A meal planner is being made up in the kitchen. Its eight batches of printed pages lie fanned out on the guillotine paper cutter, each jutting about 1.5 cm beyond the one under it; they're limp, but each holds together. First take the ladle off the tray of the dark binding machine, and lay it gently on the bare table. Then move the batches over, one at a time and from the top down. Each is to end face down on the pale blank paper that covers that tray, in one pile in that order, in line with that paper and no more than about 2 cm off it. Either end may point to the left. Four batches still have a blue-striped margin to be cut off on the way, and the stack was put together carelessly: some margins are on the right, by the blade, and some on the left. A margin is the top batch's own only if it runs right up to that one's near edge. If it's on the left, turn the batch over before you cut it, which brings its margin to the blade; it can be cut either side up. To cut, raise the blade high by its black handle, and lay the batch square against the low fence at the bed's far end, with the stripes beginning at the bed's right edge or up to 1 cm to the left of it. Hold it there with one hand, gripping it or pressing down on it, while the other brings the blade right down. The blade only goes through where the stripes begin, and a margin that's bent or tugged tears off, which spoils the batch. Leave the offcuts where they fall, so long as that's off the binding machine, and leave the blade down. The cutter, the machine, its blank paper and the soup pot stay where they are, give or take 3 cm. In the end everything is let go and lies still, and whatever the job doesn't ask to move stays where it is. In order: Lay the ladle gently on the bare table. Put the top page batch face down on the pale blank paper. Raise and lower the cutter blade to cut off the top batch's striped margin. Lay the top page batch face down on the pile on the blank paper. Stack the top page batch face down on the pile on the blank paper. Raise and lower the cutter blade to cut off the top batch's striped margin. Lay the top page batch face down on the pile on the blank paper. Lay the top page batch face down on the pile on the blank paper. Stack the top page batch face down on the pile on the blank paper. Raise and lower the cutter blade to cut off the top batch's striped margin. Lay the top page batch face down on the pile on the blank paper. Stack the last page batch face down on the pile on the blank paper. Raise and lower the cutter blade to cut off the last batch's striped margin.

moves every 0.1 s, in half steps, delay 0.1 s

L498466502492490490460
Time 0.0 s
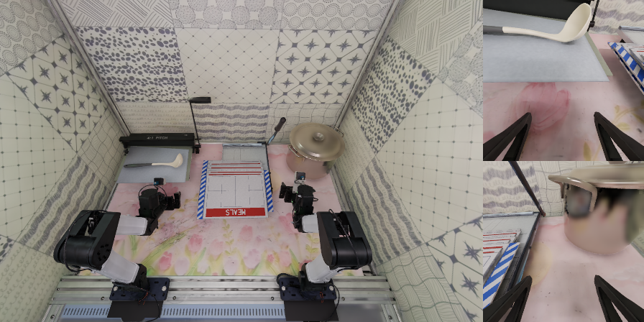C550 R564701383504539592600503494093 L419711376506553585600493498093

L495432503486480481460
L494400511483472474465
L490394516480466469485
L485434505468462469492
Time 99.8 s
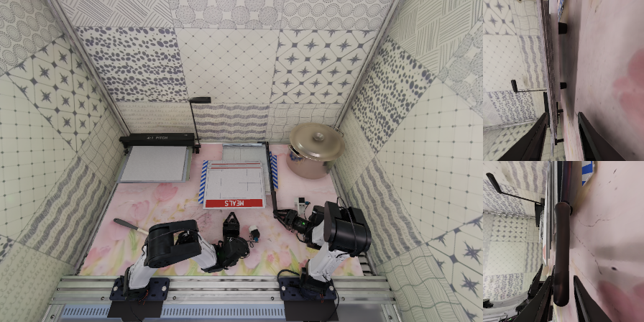C550 R540712352421527556531595498032 L495712348504518598500598482045

L506474532507488495500
L501476533507490497500
L500480529507492497500
L499480526507494497500
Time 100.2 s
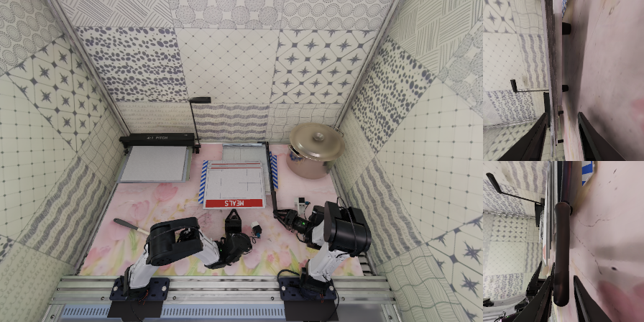C550 R540712352421527556531595498032 L495711351502518598501598482045

L501478527505494497500
L502476527507494495500
L504474521507494495500
L503474515507494495500
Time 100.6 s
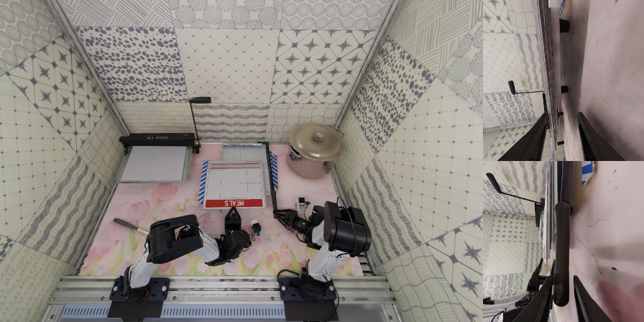C550 R540712352421527556531595498032 L495711354502519598499598481045

L503474513508492493500
L504474511509492494500
L502472511509492494500
L500474510509492494500
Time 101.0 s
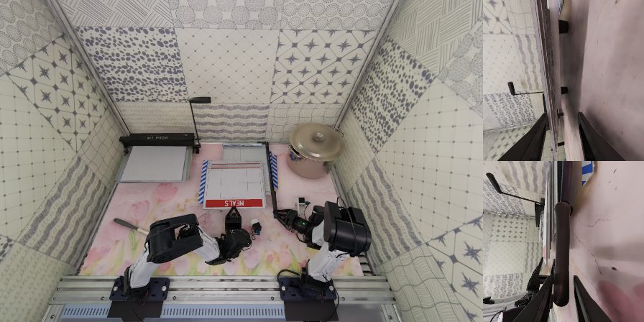C550 R540712352421527556531595498032 L496711354503520598499598480045

L498476510509492494500
L496480507508492493500
L497488505505494497500
L498494502
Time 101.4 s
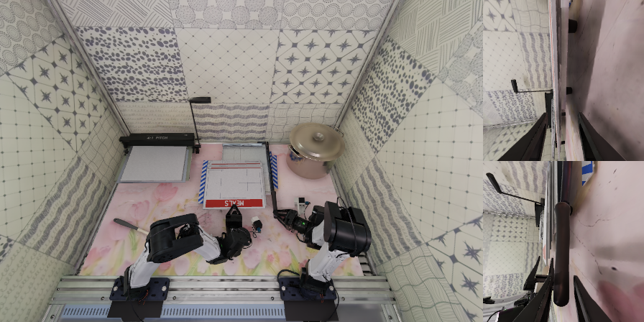C550 R540712352421527556531595498032 L496708355500516599502599484045

hold
hold
hold
hold
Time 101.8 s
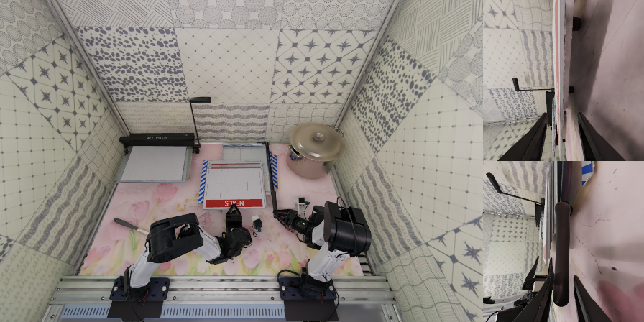C550 R540712352421527556531595498032 L496708355499515599502599485045

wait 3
L502494500500502500460
L502484500500502500460
L502480500500502500474
L502476500498502500495
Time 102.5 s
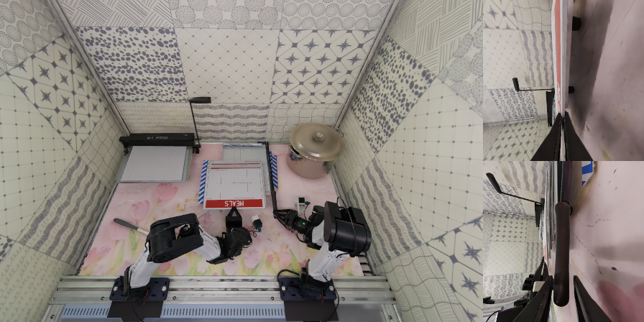C550 R540712352421527556531595498032 L496708355499515599501599485004

L502472500
L502472500
L502474500
L502474500
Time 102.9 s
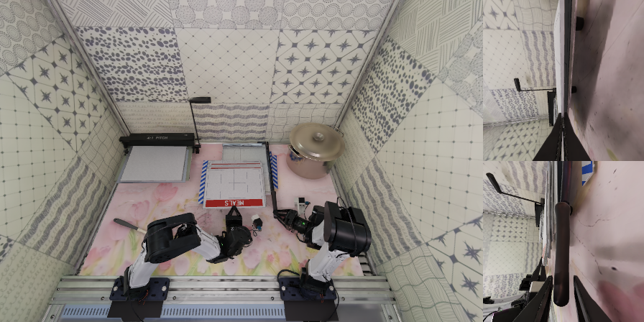C550 R540712352421527556531595498032 L496705356499516599501599484002

L502450502507502497498
L503426505515502497498
L501392513521502496498
L498364518524500495498
